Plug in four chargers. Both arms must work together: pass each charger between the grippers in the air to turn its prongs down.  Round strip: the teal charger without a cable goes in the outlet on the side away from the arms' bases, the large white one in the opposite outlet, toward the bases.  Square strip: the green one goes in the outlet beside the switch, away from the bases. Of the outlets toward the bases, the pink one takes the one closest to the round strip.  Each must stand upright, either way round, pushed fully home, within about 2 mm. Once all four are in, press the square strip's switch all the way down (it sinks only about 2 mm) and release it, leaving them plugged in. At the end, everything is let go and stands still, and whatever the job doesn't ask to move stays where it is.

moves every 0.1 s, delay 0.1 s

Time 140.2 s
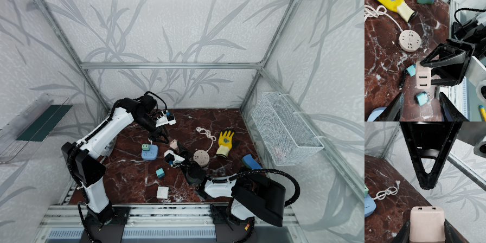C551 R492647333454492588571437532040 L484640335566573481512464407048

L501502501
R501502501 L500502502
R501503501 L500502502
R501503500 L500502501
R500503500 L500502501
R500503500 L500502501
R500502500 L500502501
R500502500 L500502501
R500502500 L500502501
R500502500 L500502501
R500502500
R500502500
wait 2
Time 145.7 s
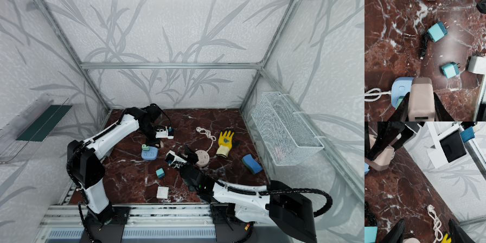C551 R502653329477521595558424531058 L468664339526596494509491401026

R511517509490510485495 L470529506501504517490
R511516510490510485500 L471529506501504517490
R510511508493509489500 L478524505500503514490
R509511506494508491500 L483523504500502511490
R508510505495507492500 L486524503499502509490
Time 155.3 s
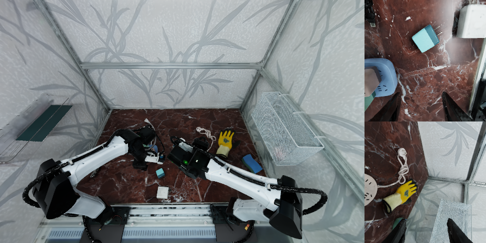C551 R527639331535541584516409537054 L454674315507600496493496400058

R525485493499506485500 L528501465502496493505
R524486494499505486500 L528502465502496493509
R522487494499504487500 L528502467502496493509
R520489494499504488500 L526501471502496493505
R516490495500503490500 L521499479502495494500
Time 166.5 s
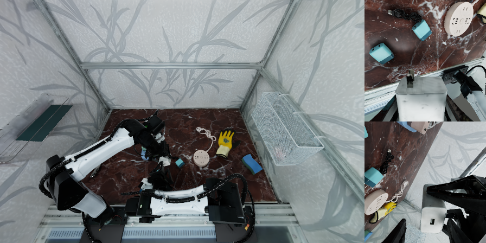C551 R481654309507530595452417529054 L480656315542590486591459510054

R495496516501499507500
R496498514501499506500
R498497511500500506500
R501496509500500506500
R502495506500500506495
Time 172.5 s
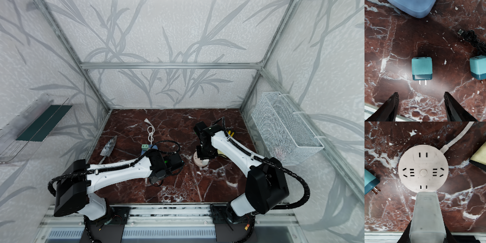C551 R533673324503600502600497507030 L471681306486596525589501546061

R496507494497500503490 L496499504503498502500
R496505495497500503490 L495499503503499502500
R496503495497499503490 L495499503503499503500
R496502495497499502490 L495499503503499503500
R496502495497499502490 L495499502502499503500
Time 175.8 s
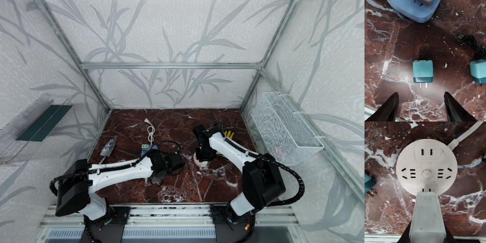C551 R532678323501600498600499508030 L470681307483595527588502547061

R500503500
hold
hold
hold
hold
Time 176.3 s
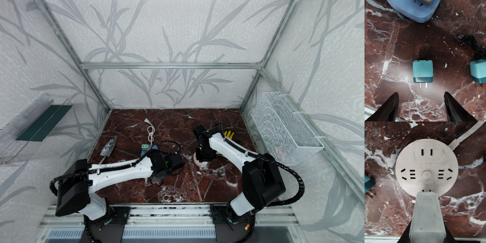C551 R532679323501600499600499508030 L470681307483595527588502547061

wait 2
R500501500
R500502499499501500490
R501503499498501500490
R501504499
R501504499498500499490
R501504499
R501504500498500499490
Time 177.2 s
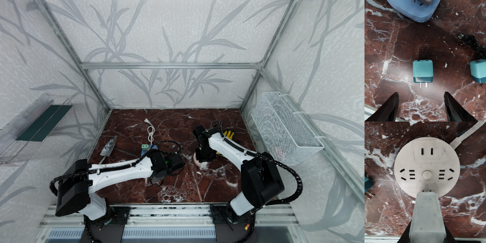C551 R532681323501600496600499507030 L470681307483595527588502547061

R501504500
R500506499
R500507499501500500490
R501510497
R502511496
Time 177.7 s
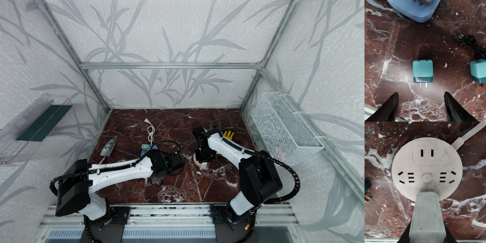C551 R532683323501600496600499507030 L470681307483595527588502547061

R503511493499500499490
R504513491496500498490
R505515488494500497490
R505514487493500497490
R507516483491500496490
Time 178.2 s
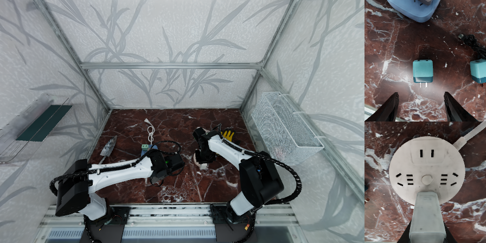C551 R532684322501600498600500507030 L470681307483595527588502547061

R509520479489500495490
R510522477488500495490
R511524474487500494490
R507517482491500496490
R504509490495500498490
R502505496498500499490
R499500501501500500490
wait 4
R500500500500500500514 L503510504501498498500
R500500501500500500514 L505520508502496496500
R500500500500500500513 L503530510502497497500
R499499500 L497536509
L494533509500498500500
L493529508
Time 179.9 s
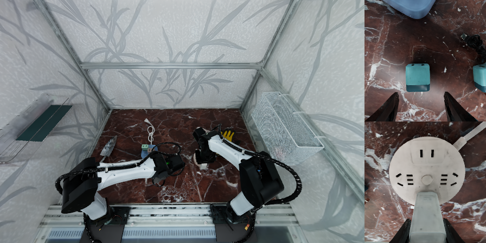C551 R532684322501600498600500507042 L471690310485595527587500549061

L494523506500500500500
L493521504
L493517502499500502500
L492514501
L492510499
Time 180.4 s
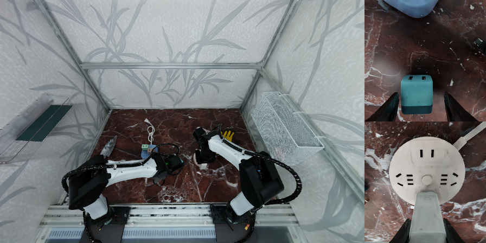C551 R532684322501600498600500507042 L470696312485595527587500550061

L492508498
L492506498499500502495
L493505498499500502495
R500490501 L492505498499500502495
R500481501 L492505498
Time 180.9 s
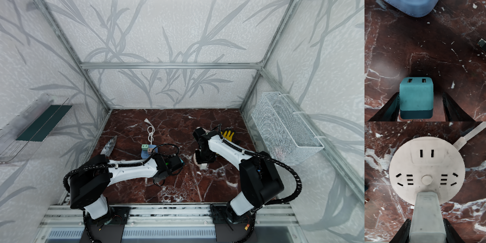C551 R532684322501600498600500507042 L470697312485595527587500550056

R496467503502496503500 L493504498499500502495
R493458503503492505500 L496502499
R494465500502492505500
R490468499503487507500
R487472498504482509500
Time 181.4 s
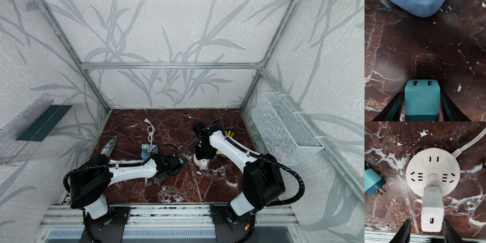C551 R529674325496600500599504513042 L468698311483595526587501550052

R485475499504481510500 L500500500500500500460
R484475502506481511500 L500500500500500500460
R484477503506482511500 L500500500500500500461
R484478502506482511500 L500500500500500500461
R484478503506482511500 L500488500500500500461
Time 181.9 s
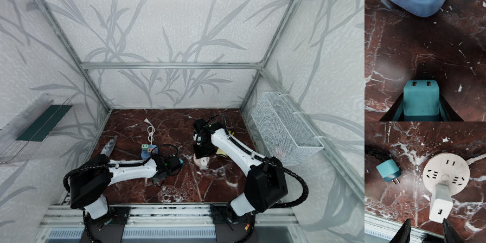C551 R525668325486599500594513533042 L468698311483595526587502550040

R484478503506483511500 L501476500
R484477503507483511505 L503464503505505503490
R484477503506483511505 L509453507511509504490
R484477503506483511505 L511453511516513507490
R484477503506483512500 L511457512520516509490
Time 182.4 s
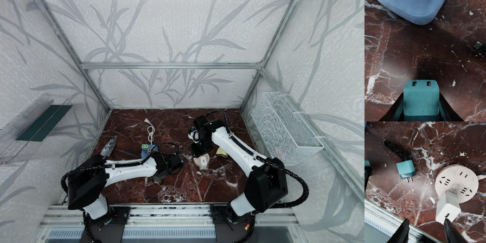C551 R521664326477597500585520549047 L469692312481594530588503547040

R484479502506483511500 L509463514521517511490
R484481502505483511500 L508465516523517512490
R484481503505483511500 L511463518524518511490
R484481503505483511500 L514463519525518511490
R485484503504483511500 L515462519525518510490
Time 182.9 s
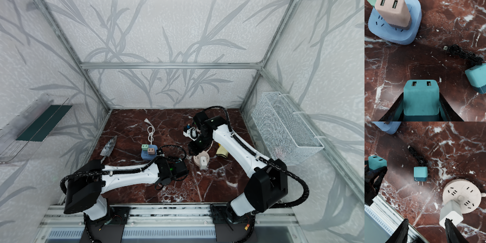C551 R515658328466594501571525565048 L472684315478582552596509527040

R485485503504483511500 L517462520526518509490
R485485503504483511500 L517462519526519509490
R484484502504483511500 L517462518526519509490
R484483502504483511500 L516461517526519509490
R484484502504483511500 L517459517526518508490
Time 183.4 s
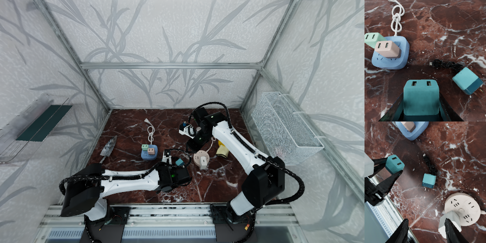C551 R511653329457590497555529578048 L476677320482565574598520506040

R484484502504483511500 L518458516527518507490
R484484501503483511500 L520457516527518507490
R485483501503483511500 L521456515527518506490
R485483501503483512500 L523454515527518505490
R486484500503484511500 L525452514527518504490
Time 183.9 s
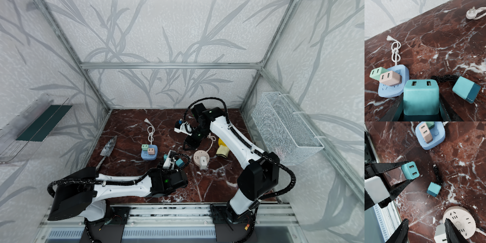C551 R506649331449586492536530588048 L479671325495544590592537487040

R486485499503484511500 L525450514527517503490
R489488498502488509500 L522453511521511499490
R491489498501490508500 L520451509520510497490
R492490498501491507500 L517454509518509496490
R492490499501492507500 L512461508517509497490
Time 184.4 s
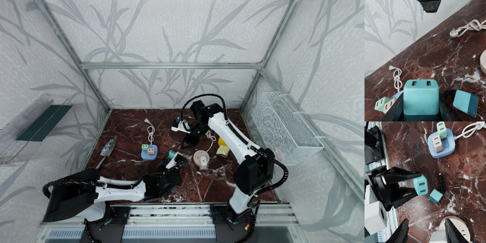C551 R502646332444582487520529593048 L486664328511524596582552477040

R493492498500494506500 L512467506513508496490
R494493498500495506500 L514470505512508495490
R494493498500495505500 L514473504511509495490
R494492499500495506500 L513476504511509496490
R494492500500496505500 L511477503509508495490
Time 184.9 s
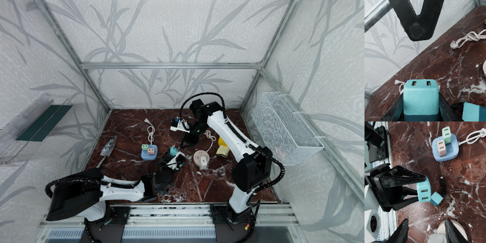C551 R501644332442580484514529595048 L488658330519513597577559477040

R495493499500496505500 L511477502508507494490
R495493499500496505500 L510477501508507494490
R495494498500496505500 L508480501506506494490
R496494499500497504500 L507483500505504493490
R496495499499498504500 L506484499504503493490
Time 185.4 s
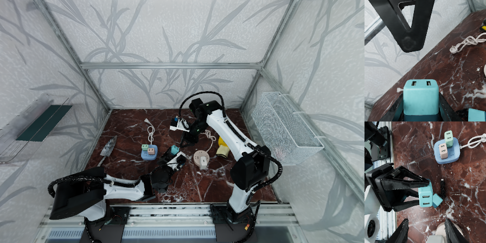C551 R500643332441579483510528595048 L489656331524508597574563476040

R496495499499499504500 L506485499503503492490
R496496499499499504500 L506486499503503492490
R497496499499499503500 L505486499503502492490
R498497500 L504487499503502493490
L503490499502501494490
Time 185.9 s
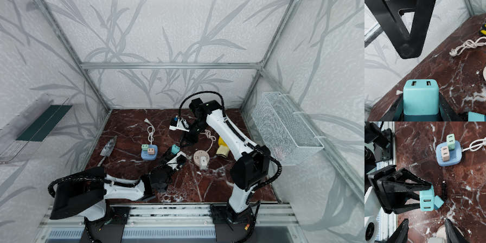C551 R499642332440577481508529595048 L490654331526506596575561476040

L502494499501501496490
L502497500
hold
hold
hold
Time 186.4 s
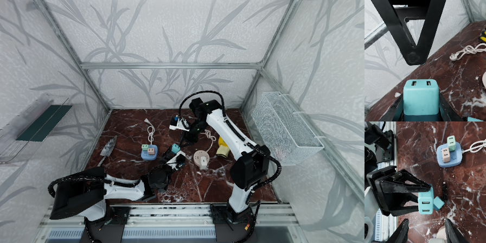C551 R499642332439577481507530595048 L491652331527504596577559476040

R494505500502501501500
R488510500503502503500
R483517498503502502500
R481516496503502502500
R482508496504501502500
R485505496505502502500
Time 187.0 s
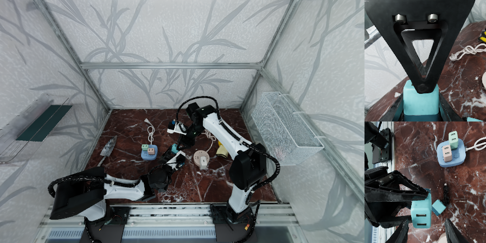C551 R495650331439576480507531595048 L491652331527504596578558476040

R489503496504502502500
R491504495503501501500
R493501496503501501500
R495500496503501501500
R497499496
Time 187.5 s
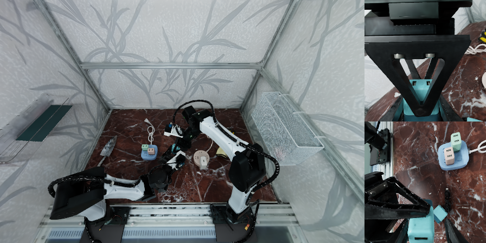C551 R492653330438576480507531595048 L491652331527504596578558476040

R498497496
R499495496503501500492
R499494496503501500492
R499494496503501500491
R500495496
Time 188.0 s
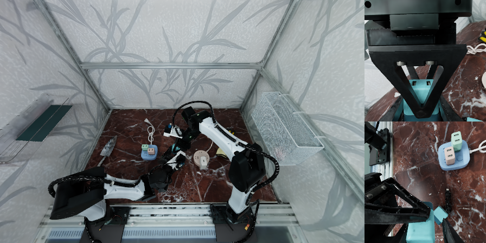C551 R491654330438576480507531595041 L491652331527504596578558476040

R500495497503501500460
R501497500502501500462
R500500501501500500474
R499500501501500500474
R500500501500500500475 L499500500500499501520
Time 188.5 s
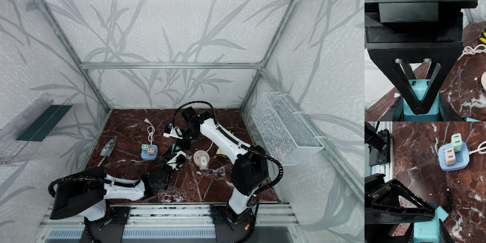C551 R491653329438576482508529595026 L491652331527504596578558476040

L499500500500499501520
L499500499500500501518
L499501499
R509504503502498496490 L496501489
R518509506503497492490 L493500480
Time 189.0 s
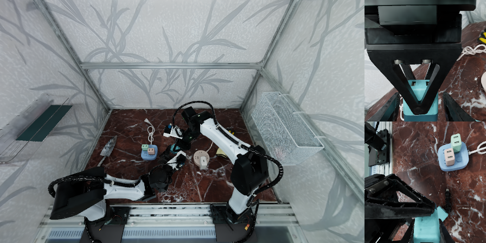C551 R491653329438576482508529595026 L491652331527504596578558476058

R530515510505495487490 L488490484
R538520514506493483490 L484478490
R535519514506494484490 L483474498
R537524514505493482490 L484485492
R540527513504491480490 L487498486499497502500
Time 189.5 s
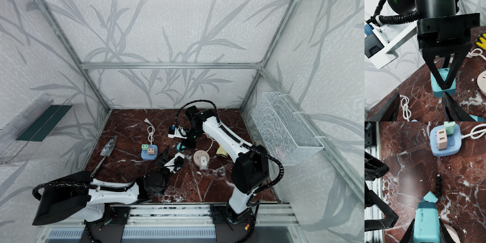C551 R501657333451586488507518598026 L489645326529502596578557475058

R538526512503492481490 L488505484499498503500
R541526513504492480490 L489508482499498502500
R542526513505491480490 L489509482
R539525511503492481490 L490508485
R542529511502492480490 L490508485
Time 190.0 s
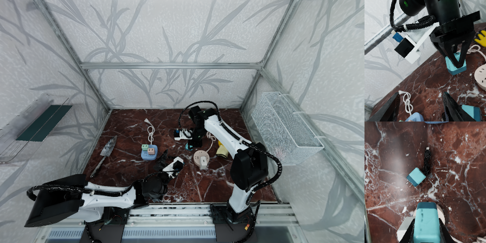C551 R513662338469595493503508600026 L488647321529504596576559474058

R541531509501492480490 L490507486501497499500
R540531508501493480490 L491508486
R530524506500494485490 L492507490
R524523506500495488490 L492506494
R521523505499495490490 L492505496
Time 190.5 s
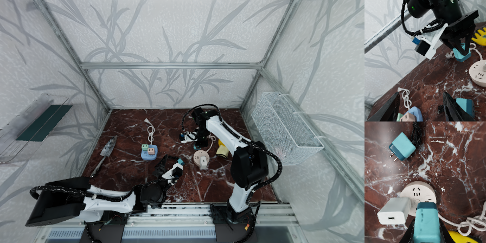C551 R524668341487599498498502600026 L488649316528504596577559475058

R520525504498496490490 L492505496
R518523503498496491490 L493506496
R516522503498497492490 L493506496
R515520501497497493490 L494506496
R513517501497498494490 L494506497
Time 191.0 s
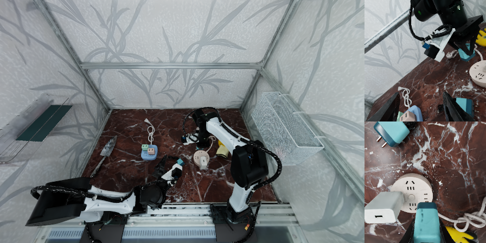C551 R528673343495600501494498600026 L487649315527503596578558476058

R511518500496498495490 L494507496
R509520498495499496490 L494507495
R509521497495499497490 L494508493
R508519497495499497490 L494507495
R508516497495499497490 L493506497
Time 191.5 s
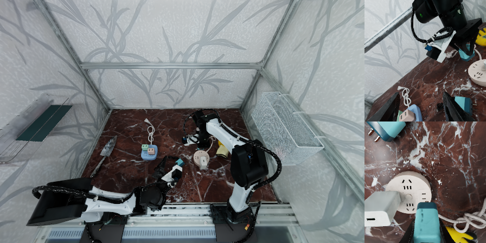C551 R529675344496600502494498600026 L487650314528503596578558476058

R507513498495499497490 L493505498
R507512497495499497490 L493505498
R507513496495499497490 L494505498
R507512496495499497490 L494505498
R506511496495499497490 L495504498
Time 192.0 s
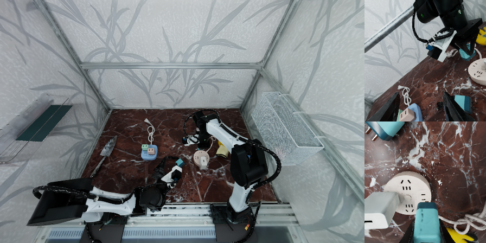C551 R530677344497600501494499600026 L486651314527503596578558476058

R505507497497499498490 L497502499
R503502497
R501499498
hold
hold
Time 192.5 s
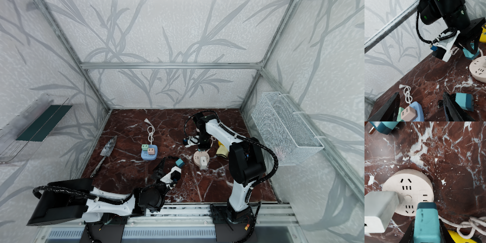C551 R531679343499600499493501600026 L486651314526503596577559477058

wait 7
R499502499
R499504499500499500490
R498506499
R498506502
R497507504
R497505505
R497503505
